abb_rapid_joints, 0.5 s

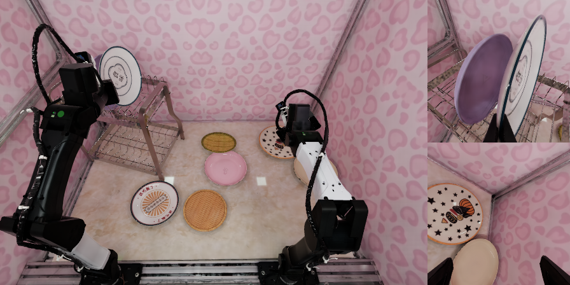R joints -1 89 81 -27 24 -37, 451 -384 272, 74 -42 -53, 8 -73 68, 94. L joints -9 92 119 -46 -21 -9, 447 295 465, 92 22 -32, 24 -97 4, 6. Camera -130 -52 873, 64 0 -77, -1 -100 -1
T_ROB_R: MoveAbsJ [-1.2,88.5,80.9,-27.3,23.9,-37.4], vmax, fine, tool0;
T_ROB_R: g_MoveTo 94.0;
T_ROB_L: MoveAbsJ [-9.4,91.9,118.8,-45.9,-21.1,-9.3], vmax, fine, tool0;
T_ROB_L: g_MoveTo 5.6;

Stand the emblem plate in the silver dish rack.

T_ROB_L: MoveAbsJ [-10.1,90.4,113.0,-44.9,-22.4,-8.9], vmax, fine, tool0;
T_ROB_L: g_MoveTo 0.0;
